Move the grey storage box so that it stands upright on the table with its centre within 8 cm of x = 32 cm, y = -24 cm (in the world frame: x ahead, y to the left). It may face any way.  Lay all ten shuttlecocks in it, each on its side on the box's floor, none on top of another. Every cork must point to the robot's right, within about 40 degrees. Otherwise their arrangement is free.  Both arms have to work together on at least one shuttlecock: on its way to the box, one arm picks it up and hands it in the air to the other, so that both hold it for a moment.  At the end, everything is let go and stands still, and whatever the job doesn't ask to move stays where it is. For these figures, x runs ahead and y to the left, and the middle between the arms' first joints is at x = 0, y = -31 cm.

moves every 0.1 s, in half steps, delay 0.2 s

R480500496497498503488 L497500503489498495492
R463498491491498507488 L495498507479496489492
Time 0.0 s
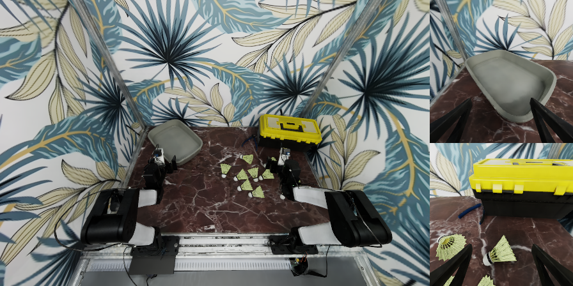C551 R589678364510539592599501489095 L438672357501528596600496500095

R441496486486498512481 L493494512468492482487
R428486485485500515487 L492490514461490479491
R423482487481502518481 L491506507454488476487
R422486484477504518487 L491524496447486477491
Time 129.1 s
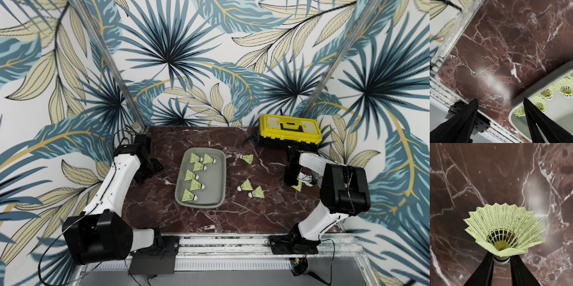C551 R611701334518598491462499407025 L430663324492599512571498571074

R502402490494456504490
R492416483491448505490
R478422484491442507490
R458432486492440509490
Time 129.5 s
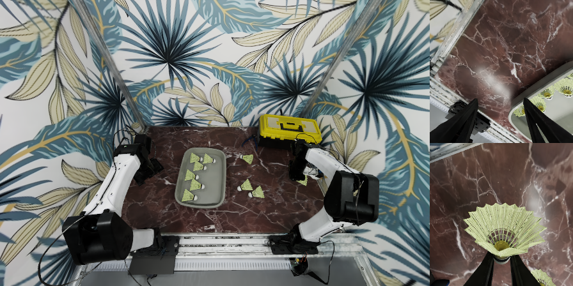C551 R611686336518598496478500402025 L430663324492599512571498571074

R441438490493438510490
R426454495493438510490
R422464495495440511490
R421472497498442510490
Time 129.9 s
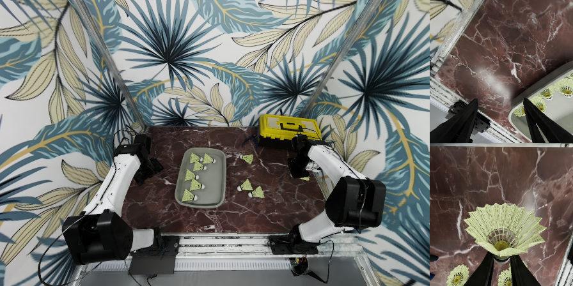C551 R604679335516599497507496400025 L430663324492599512571498571074

R422476499500442511490
R421476501502442510490
R420478503502442510490
R420478505502442510490
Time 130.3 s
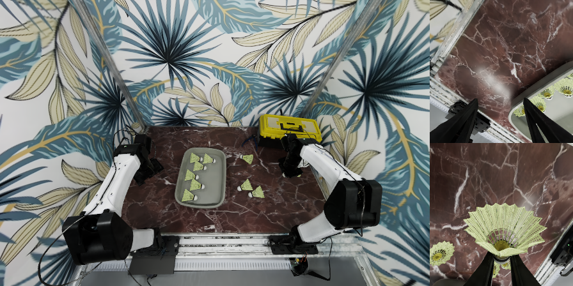C551 R591678335513599498538493408025 L430663324492599512571498571074

R421478507502442510490
R421480507503444512490
R421484506502444512490
R420488505500442511490
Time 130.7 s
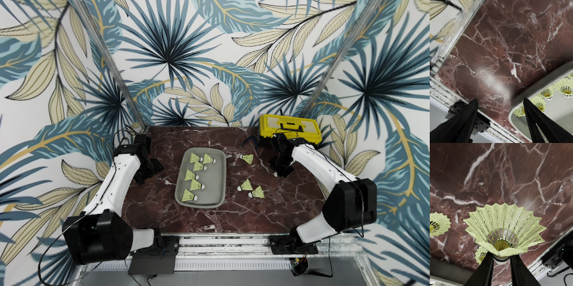C551 R580677335511599501560495420025 L430663324492599512571498571074

R418490509501442509490
R415492510501442509490
R416494508501442509490
R415492510502442510490
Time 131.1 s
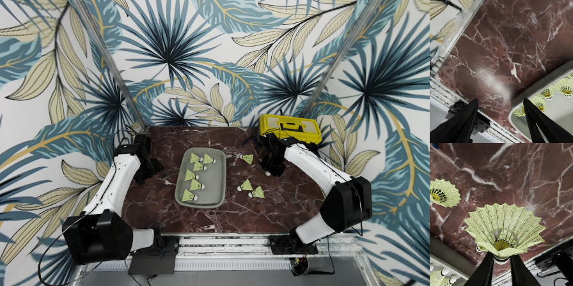C551 R567676335507600503582496443025 L430663324492599512571498571074

R417492510502442510490
R415492510502440512490
R415492510502440512490
R414492509503440512490
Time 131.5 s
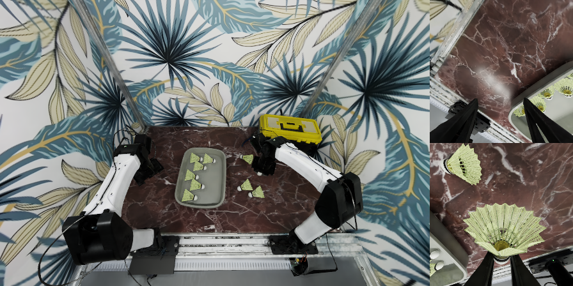C551 R555676335504600504595497468025 L430663324492599512571498571074

R414492509504440510490
R411492510504440510490
R411492510504440510490
R411492510503440512490
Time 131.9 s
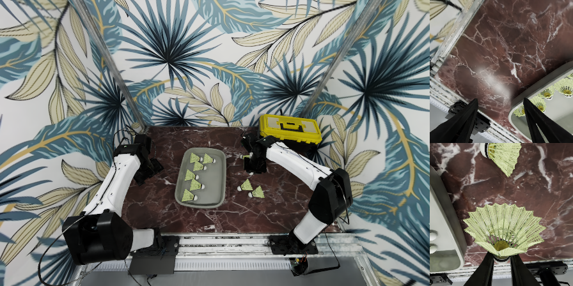C551 R545676335501600504600500492025 L430663324492599512571498571074

R413492506503440512490
R411492505503440512490
R411492505503440512490
R410494503503440512490
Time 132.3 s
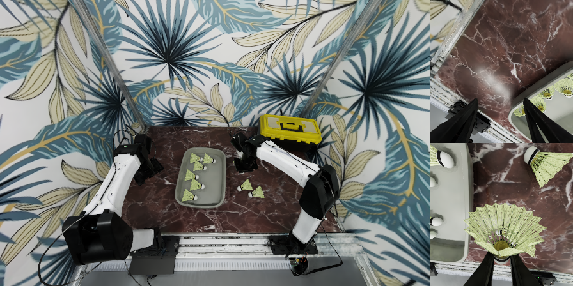C551 R534676335497600505598502520025 L430663324492599512571498571074

R412494502502440510490
R413494500502438510490
R412494497502438510490
R415496494502438510490
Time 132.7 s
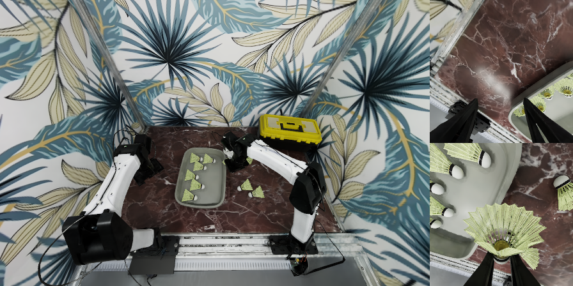C551 R522676337493600506589504546025 L430663324492599512571498571074

R418496493501440509490
R439496491499454508490
R443498491499458508490
R451500488499462508490
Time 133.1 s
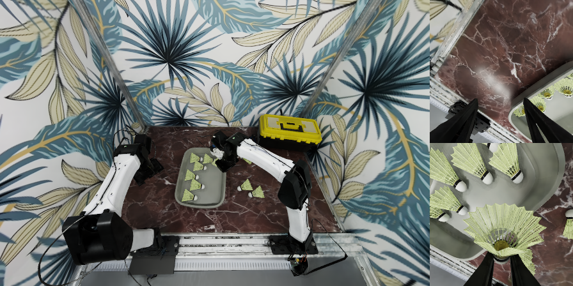C551 R511677337489599506573505568025 L430663324492599512571498571074

R446498490499462508490
R453498489499468508490
R457498488497472507490
R464500487497476507490
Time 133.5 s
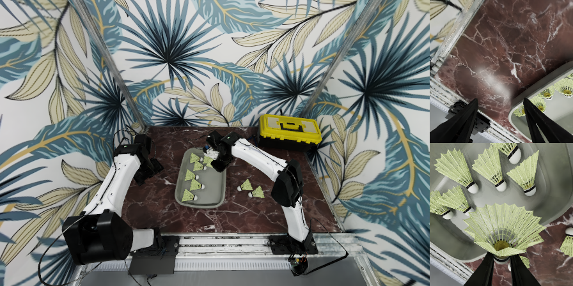C551 R505677337487599504561505579025 L430663324492599512571498571074

R463500489497476507490
R464500487497478507490
R462500488497478507490
R462500488497478507490
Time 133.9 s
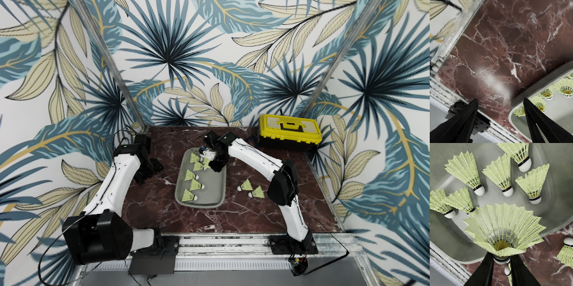C551 R503678337486599504555505583025 L430663324492599512571498571074

R469498487497482507490
R476498485504440506490
R480496485514398504490
R479496487513408505490
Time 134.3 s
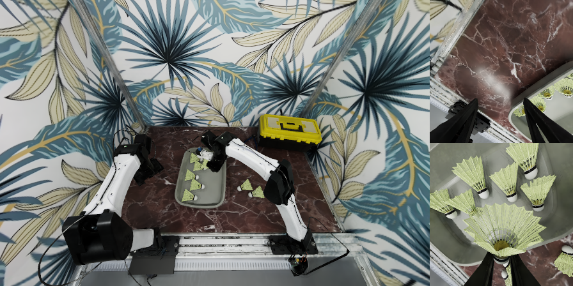C551 R501678337485599503546504589025 L430663324492599512571498571074

R479496487507436505490
R479496487502466505490
R479496487499480506490
R481496488497488507490
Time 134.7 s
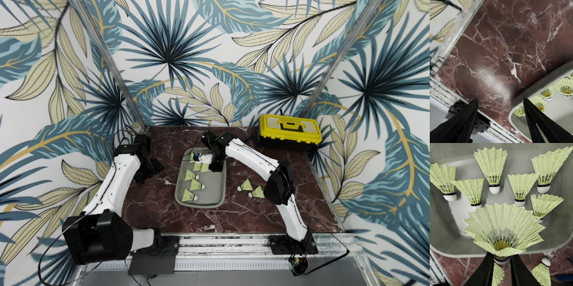C551 R502678337485599503514499599025 L430663324492599512571498571074

R481498488497490507490
R481496488497492507490
R481496488497494507490
R481496490497494507490
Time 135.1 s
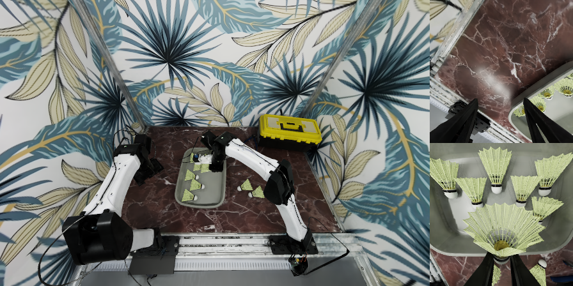C551 R502678337485599503511498599025 L430663324492599512571498571074

R481498490495494507490
R481496488495494507490
R481496488495494507490
R481498488495494507490
R481498488495494507490
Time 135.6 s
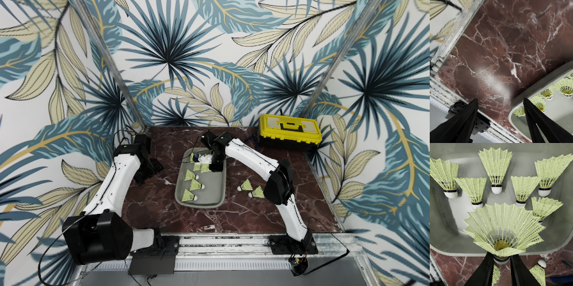C551 R502678337485599504510498599025 L430663324492599512571498571074

R481498488495494507490
R481498488495496507490
R481498488495496507490
R483498488498496506490
R484498491498496506490
R486498492498496506490
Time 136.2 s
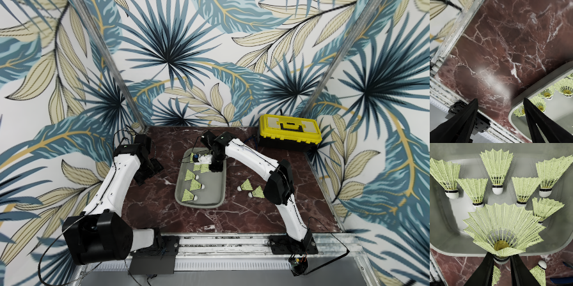C551 R501678337484599503510499600025 L430663324492599512571498571074

R486498492498496506490
R486498492498496506490
R486498492498496506490
R486498492498496506490
R487498495498498506490
R491498496
R494498499
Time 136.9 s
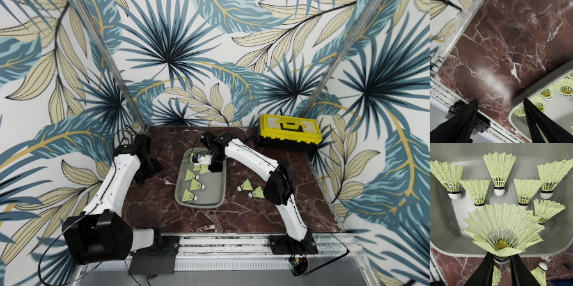C551 R500678336483599502508500600025 L430663324492599512571498571074

hold
hold
hold
R500530500500498500490
